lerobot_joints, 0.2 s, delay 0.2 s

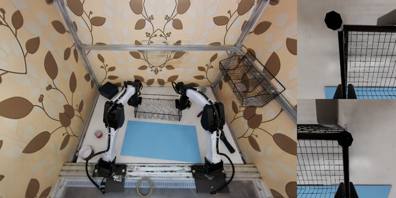R joints 17 126 110 -73 2 22, 410 -182 86, 3 -1 -100, -8 -100 1, 3. L joints -18 132 120 -75 0 -13, 439 168 85, 5 -1 -100, -7 -100 0, 4. Camera -134 60 880, 63 1 -77, 1 -100 0
{"right_j1.pos": 16.7, "right_j2.pos": 125.9, "right_j3.pos": 109.9, "right_j4.pos": -72.8, "right_j5.pos": 1.5, "right_j6.pos": 21.7, "right_grip.pos": 4, "left_j1.pos": -17.7, "left_j2.pos": 131.9, "left_j3.pos": 119.8, "left_j4.pos": -74.8, "left_j5.pos": 0.4, "left_j6.pos": -12.9, "left_grip.pos": 4}

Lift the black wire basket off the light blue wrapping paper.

{"right_j1.pos": 16.9, "right_j2.pos": 124.7, "right_j3.pos": 106.5, "right_j4.pos": -67.5, "right_j5.pos": 1.7, "right_j6.pos": 22.4, "right_grip.pos": 0, "left_j1.pos": -17.7, "left_j2.pos": 130.9, "left_j3.pos": 116.9, "left_j4.pos": -70.6, "left_j5.pos": -0.6, "left_j6.pos": -12.2, "left_grip.pos": 0}
